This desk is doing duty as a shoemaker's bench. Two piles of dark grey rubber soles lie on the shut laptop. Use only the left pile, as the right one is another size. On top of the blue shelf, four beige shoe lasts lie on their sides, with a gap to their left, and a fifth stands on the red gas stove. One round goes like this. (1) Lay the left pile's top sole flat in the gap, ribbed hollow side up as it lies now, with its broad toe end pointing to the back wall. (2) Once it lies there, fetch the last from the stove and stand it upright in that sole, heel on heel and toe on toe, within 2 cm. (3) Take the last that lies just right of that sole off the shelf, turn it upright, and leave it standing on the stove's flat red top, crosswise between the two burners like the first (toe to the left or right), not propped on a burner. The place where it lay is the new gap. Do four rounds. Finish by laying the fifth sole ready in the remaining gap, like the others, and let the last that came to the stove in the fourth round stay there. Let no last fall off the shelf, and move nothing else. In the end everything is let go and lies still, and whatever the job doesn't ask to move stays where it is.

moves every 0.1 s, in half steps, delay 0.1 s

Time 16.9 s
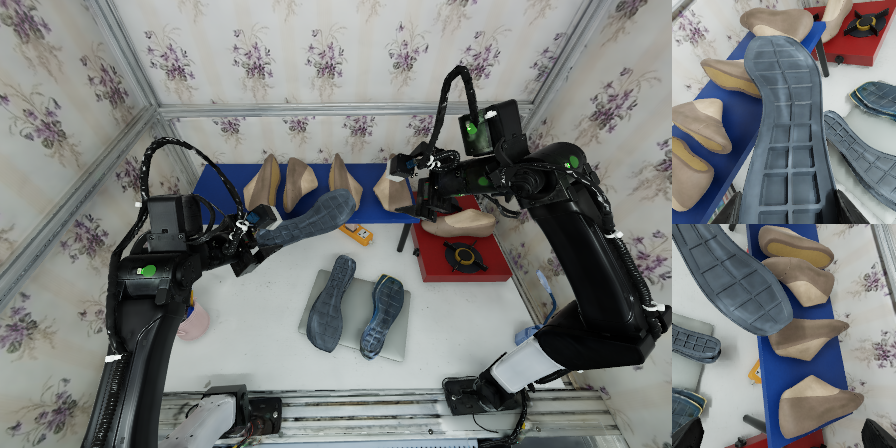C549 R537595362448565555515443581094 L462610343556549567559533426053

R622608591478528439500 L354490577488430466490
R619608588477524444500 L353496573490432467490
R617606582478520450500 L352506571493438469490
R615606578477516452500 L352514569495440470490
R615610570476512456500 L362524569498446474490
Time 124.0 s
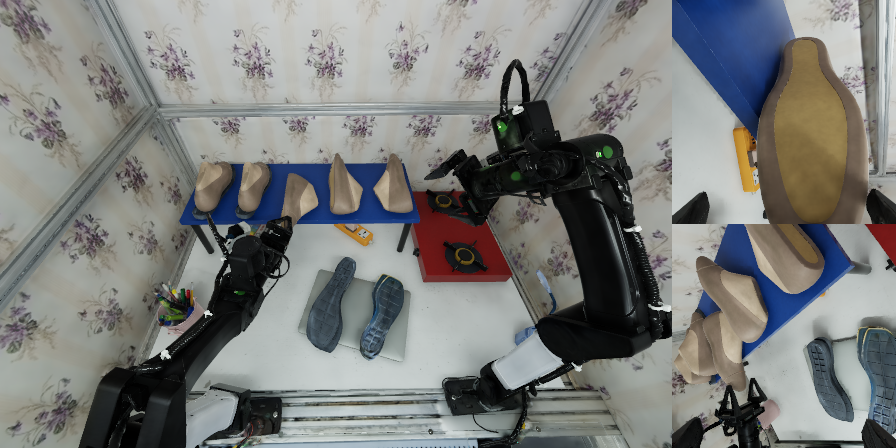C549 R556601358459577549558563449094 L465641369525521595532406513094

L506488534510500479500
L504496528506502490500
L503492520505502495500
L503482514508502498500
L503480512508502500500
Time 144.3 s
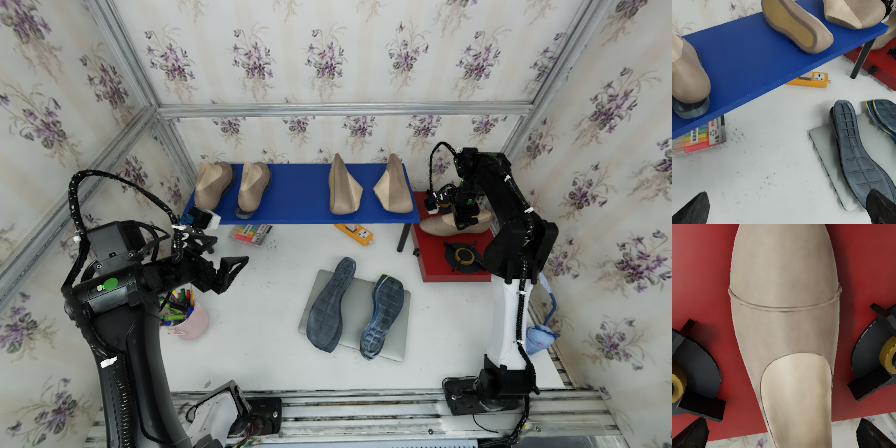C549 R600659398516597519506480598079 L444618336549550572583498445094

R448360409538560495500
R434408400530570503500
R428440410528576506500
R422466430530580507500
R419476441532580507500
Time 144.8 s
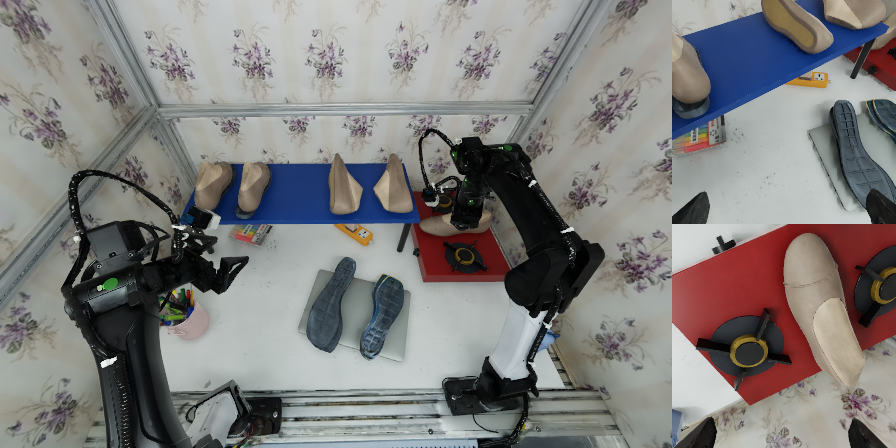C549 R588640379522594525536468588079 L444618336549550572583498445094

R414482454537578508500
R413484461541576509500
R410490467545576510500
R409494472548576512500
R405496481552574513500
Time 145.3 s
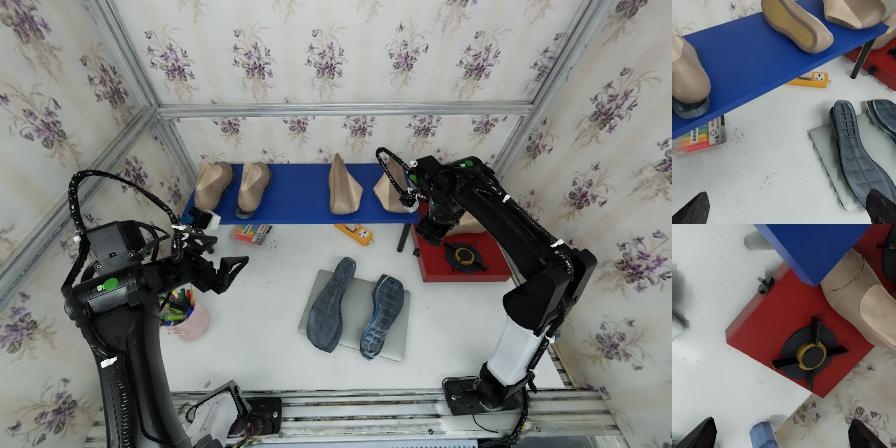C549 R566641364530592526571460559079 L444618336549550572583498445094

R403500488553574515500
R398508493555574518500
R393522500554574518500
R384532504556572520500
R376534506559570523500
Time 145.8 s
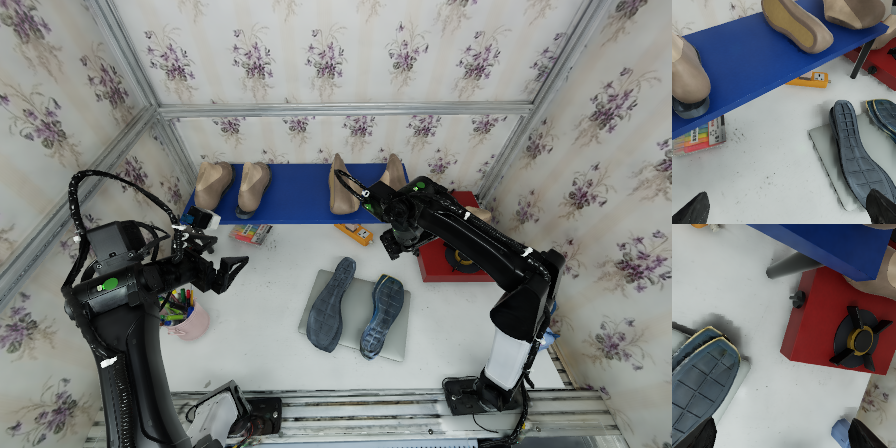C549 R546646357535588534589458517079 L444618336549550572583498445094

R370534505562568529500
R366536504565566532500
R373538503563562535500
R381540499561558535500
R394536496557550534500
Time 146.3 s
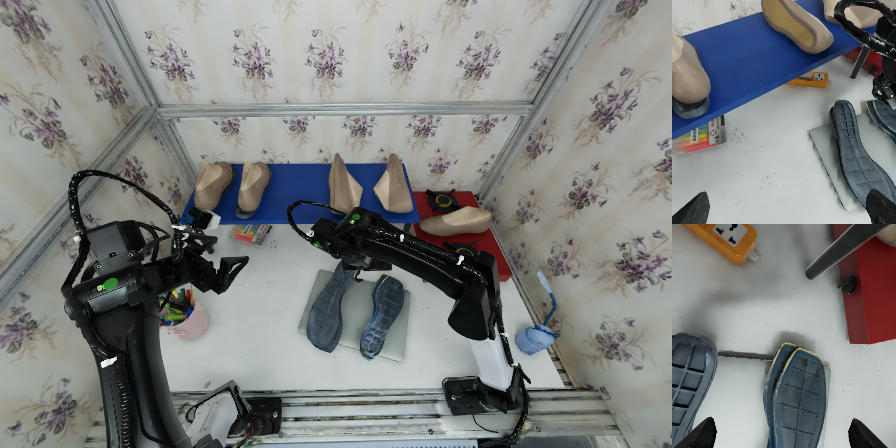C549 R524656351537583542593469479079 L444618336549550572583498445094

R402530494555544533500
R417524495550536530500
R425520497545530527500
R441514501540524522500
R450508505535518519500
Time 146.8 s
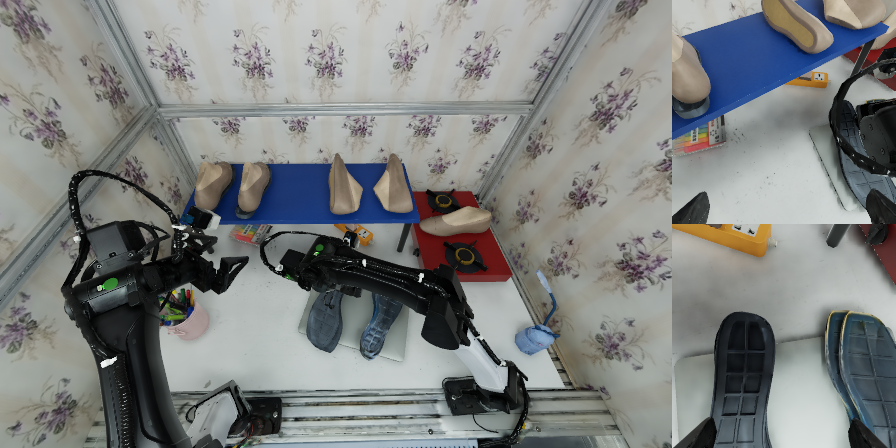C549 R509665345537579550587490452079 L444618336549550572583498445094

R463500510528512514500
R473494515523506509500
R475492516520502506500
R479492515519498504500
R481494515516498500500
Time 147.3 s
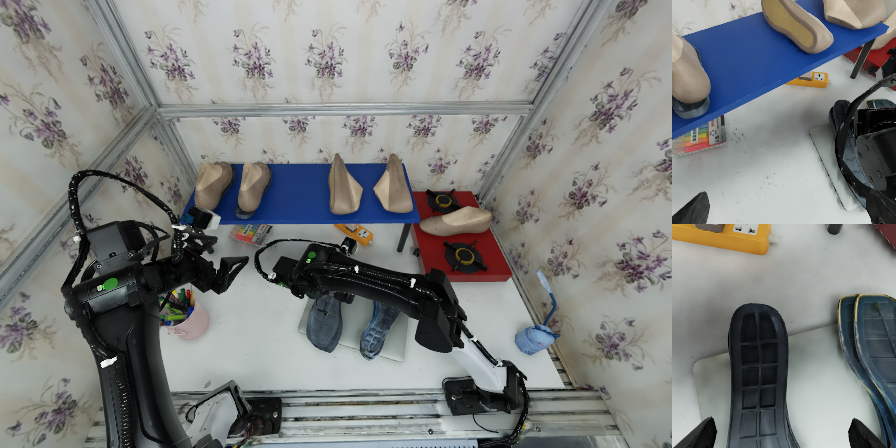C549 R507666344536578551584497446079 L444618336549550572583498445094

R483496514516496500500
R484496512515496501500
R490496509510498500500
R495498505506498501500
R497500505
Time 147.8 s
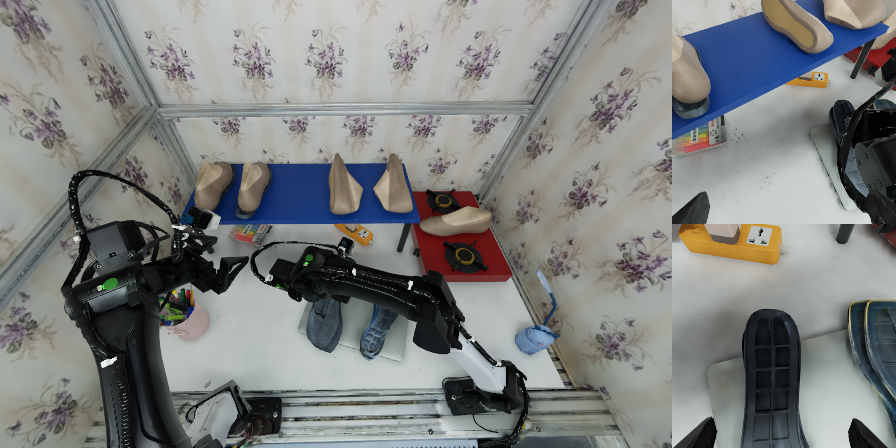C549 R505666346535574557585501447079 L444618336549550572583498445094

hold
hold
hold
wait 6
R505512511510500491500
R508526525521500485500
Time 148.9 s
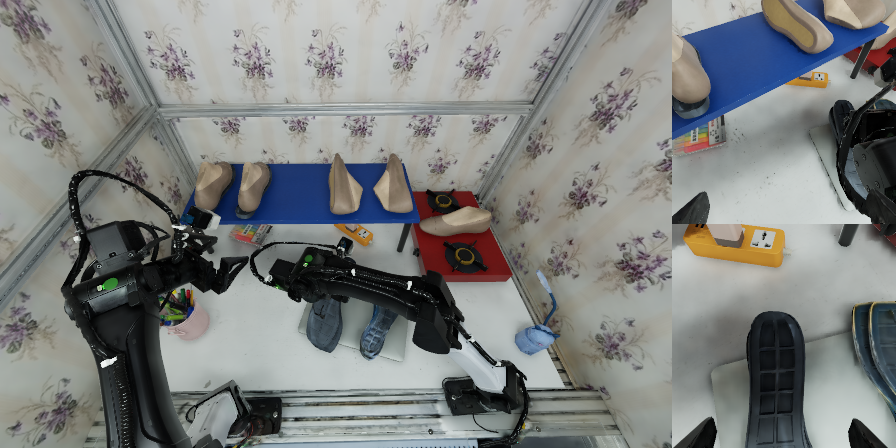C549 R504666346535574558585502447079 L444618336549550572583498445094

R510546537532502478500
R507562541540502476500
R502566534537502481500
R497558523532500488500
R493538514526500496500
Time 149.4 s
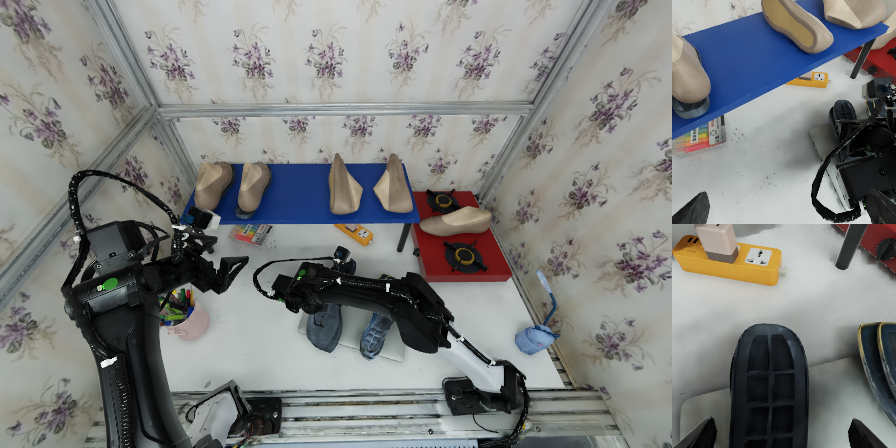C549 R507678352545557568585497447079 L444618336549550572583498445094

R492526508522500499500
R491514506517500502500
R495508505511500502500
R499504502506500501500
hold
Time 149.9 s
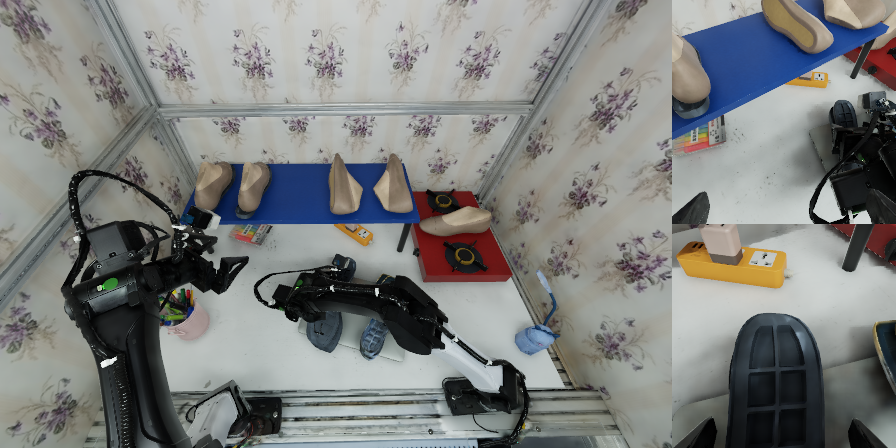C549 R506681352545552572585500447079 L444618336549550572583498445094

hold
hold
R500502500504500499460
R500502500502500500460
R500504498502500500460
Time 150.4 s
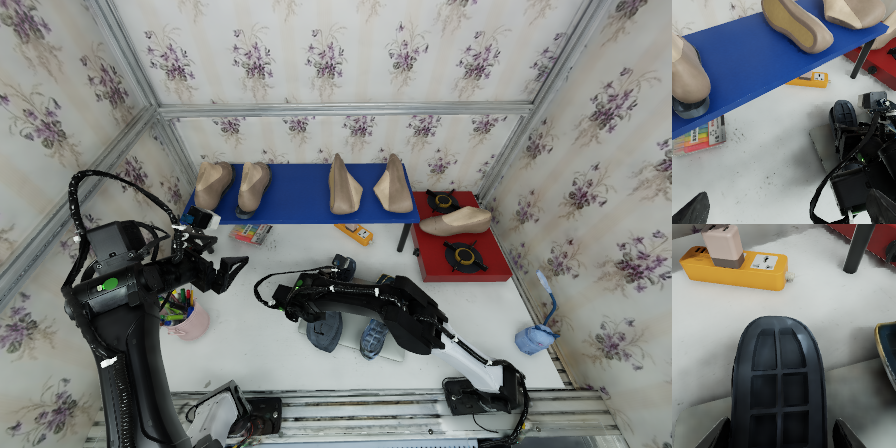C549 R506681353545551573585502447052 L444618336549550572583498445094

R500504498500500500460
R500504498500500500460
R500504498500500500460
hold
hold
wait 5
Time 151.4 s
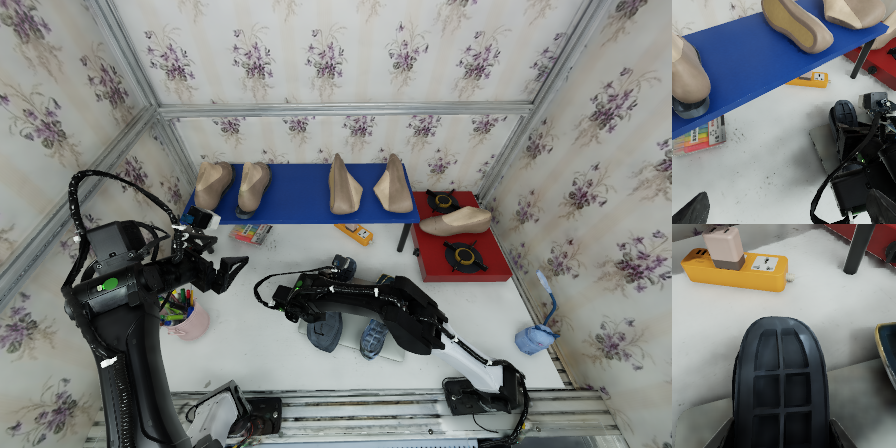C549 R506681353545551574585502447052 L444618336549550572583498445094

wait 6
R500478500494500501490 L508496498501506504487
R500450498491500504490 L516494496503510505487
R504418499477498507490 L525490494506516507493
R511384502465494510490 L533486492509520510500
R526376506451482509490 L541482491513526511500
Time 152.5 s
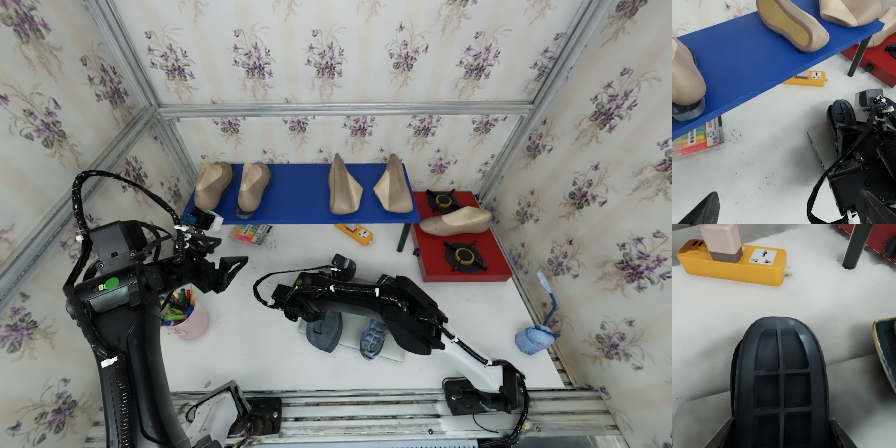C549 R506681351545555570585499447052 L446618335550550570581500442081

R543372509440472508490 L546476487516528515500
R556382510435456511490 L552470484520532516500
R554406504433442511490 L555468479522534515500
R539428493438424516490 L554468477522534515500
R518434490444412525490 L552468476522534515500
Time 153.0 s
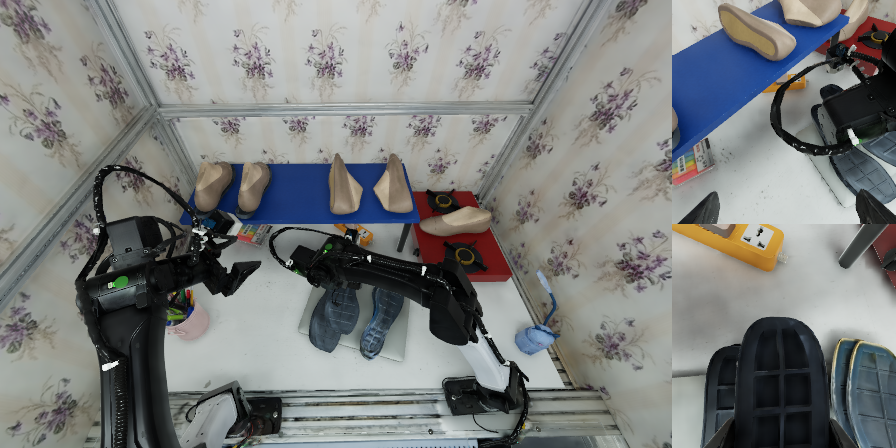C549 R516668352532582548594481471052 L456616333560549564568512427081

R497428486458402532490 L550470476522534513500
R481416488471396542490 L546472475522532513500
R462404488486390546490 L543474474519530512500
R452396486495388550490 L541474474519528512500
R438386488510388553490 L537476475519526510500
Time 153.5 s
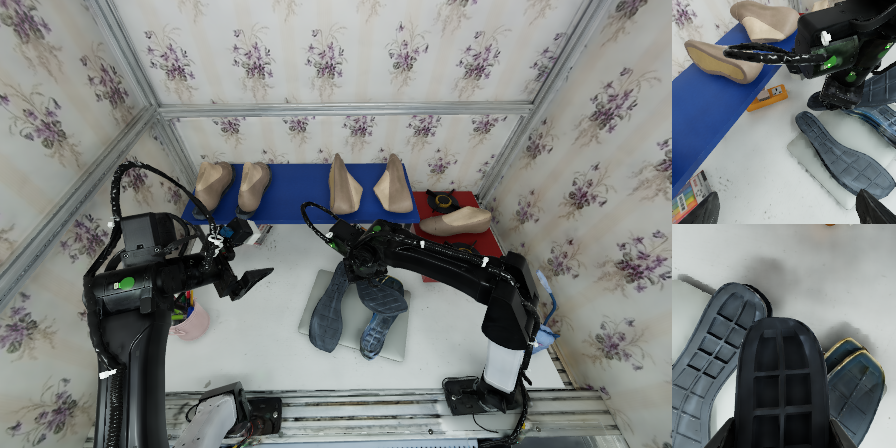C549 R520665348502595532597490524052 L463613329567548557553523418081

R432380489519388555490 L535478475518524508500
R427370486530390557490 L530478477516522507500
R423360485538390559490 L528478479516522507500
R420350483547394561490 L526478480513520505500
R417340480551396562490 L525482482512518506500
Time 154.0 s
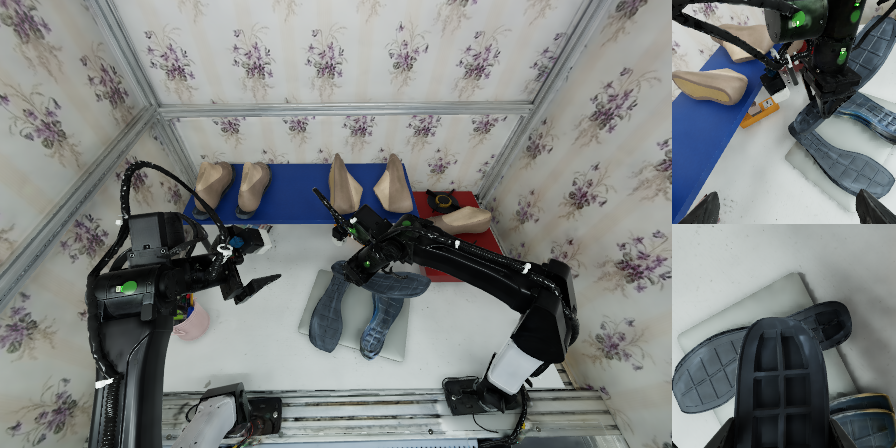C549 R509655344460590521560508580052 L469611326572547551540533414081

R419332478558398563490 L521484483511516504500
R424326474562402566490 L519484485511514504500
R433318475565410567490 L517484486509512502500
R440308473567416569490 L517482484509512502500
R451308474567426567490 L513484487509510502500
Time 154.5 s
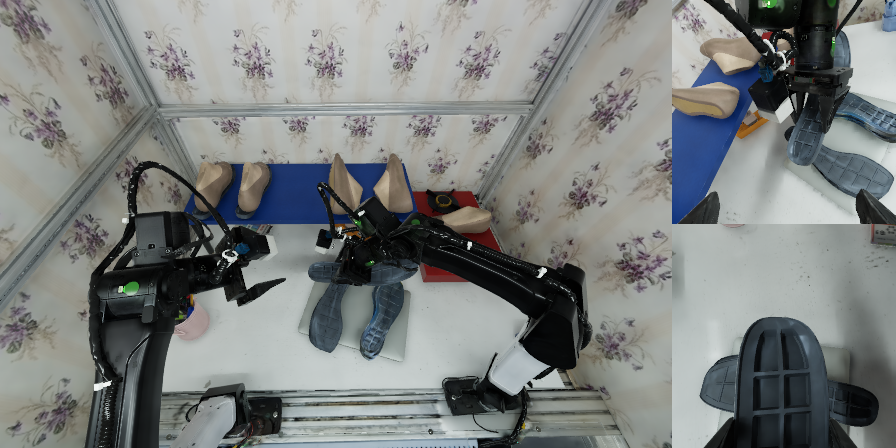C549 R498645339436577508514501599052 L472610324574546548534537413081

R459312475564432565490 L510484490506508501500
R468318477560442562490 L508486492506506501500
R474324477555450559490 L506486492504504501500
R483334481549460554490 L506488492504504499500
R488340484545466551490 L506488492
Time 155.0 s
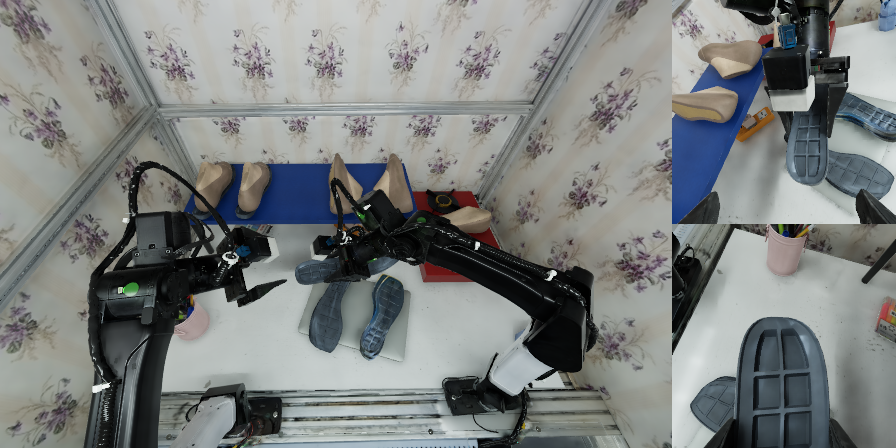C549 R491634334422563497481480596052 L472609323575546548531539413081

R493350489539476546490 L505490495
R496358493533482544490 L503492497
R499364494530486540490 L501496498
R501366494527488539490
R501368496527490539490
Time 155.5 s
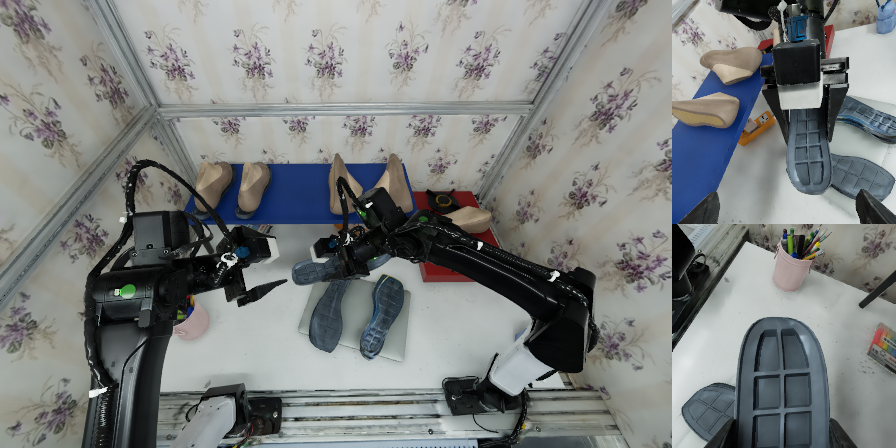C549 R490632333420560495476475594052 L473608322576545547530540413081

R501368496525490539490
R501378496525492535490
R501408496518494527490
R499454496509496514490
hold
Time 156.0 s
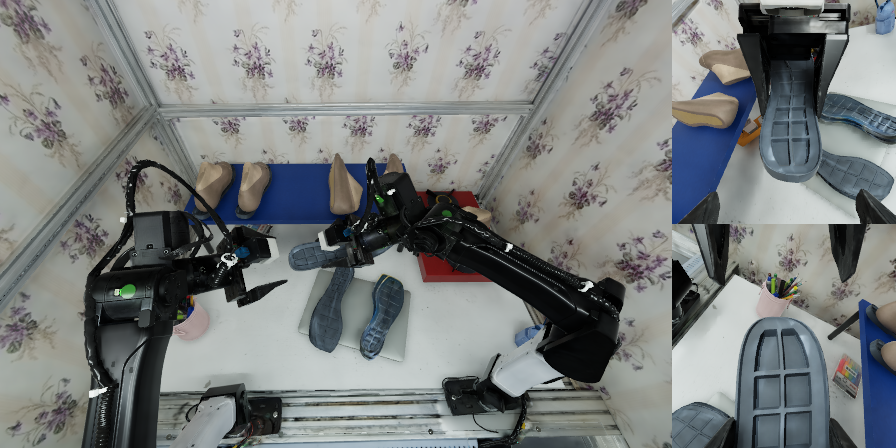C549 R491613332410544498477458588052 L473608322576545547530540413081

R497520505
R499524506497502495490
R499524506497502495490
R499522506497502495490
R497522505497502495490
R497522505497502495490
R499518502
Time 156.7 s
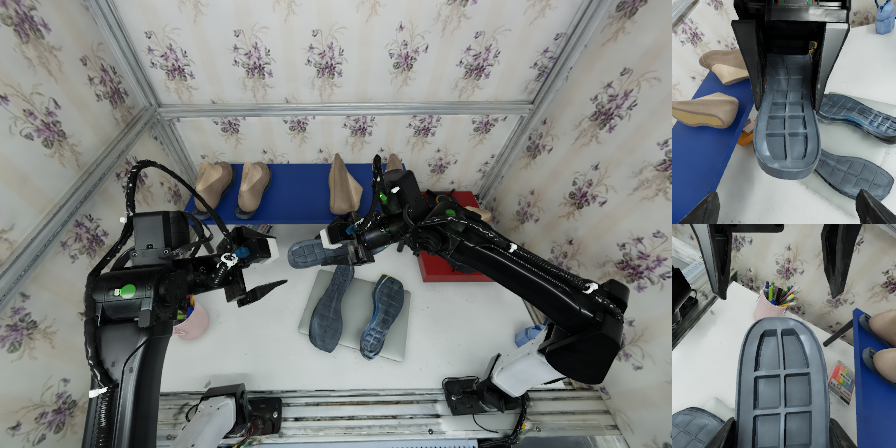C549 R490614332410544497477459588052 L473608322576545547530540413081

R500512502
R500504502
hold
hold
hold
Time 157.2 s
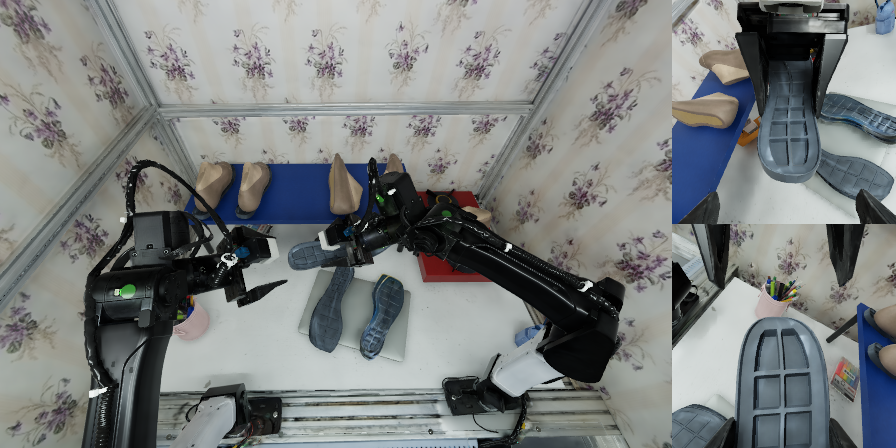C549 R490615332411545498477460589052 L473608322576545547530540413081

hold
hold
L512506506
L523510509502500501500
L537520520
L538528532503492503500
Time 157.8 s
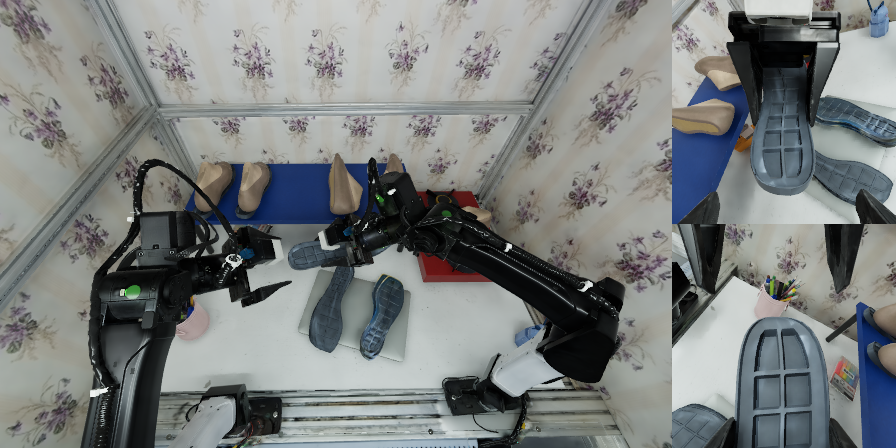C549 R490615333411545498477460589052 L478609322578545544526540412081

L537528543502488501500
L530524551502484501500
L522516550504484501500
L517512545504484501500
L507510537504486501500
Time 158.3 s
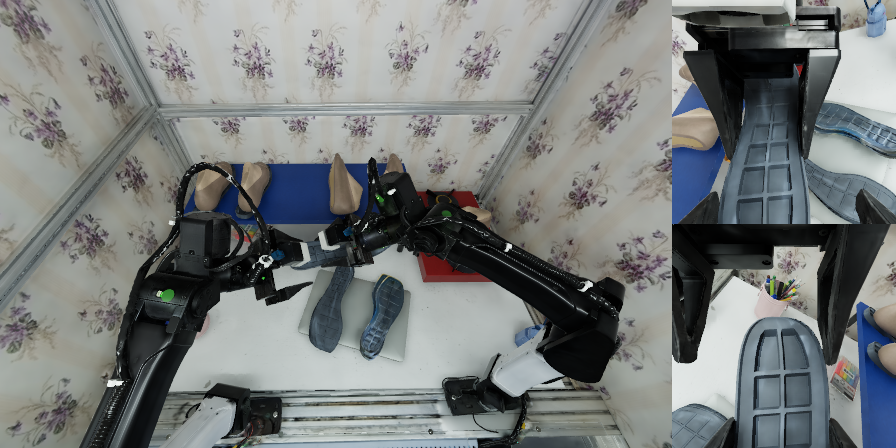C549 R490615333411546498477460589052 L486614326578545543525540412081

L498506529502488501500
L495504522502488501500
L494504518502490501500
L495504515502492501500
L495504513502492501500
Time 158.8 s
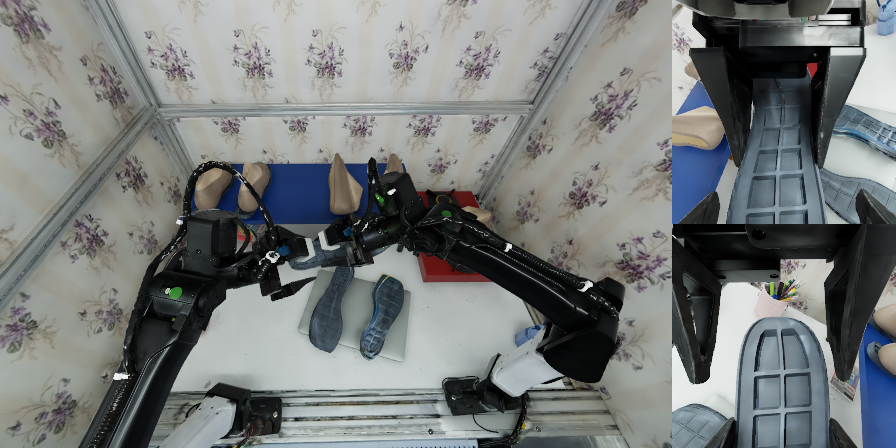C549 R490615333411546498477460589052 L486614328577545546528541413081

L496504511500494502460
L497504507500496500460
L499502502500498500460
L500502500500500500460
L500502500500500500460
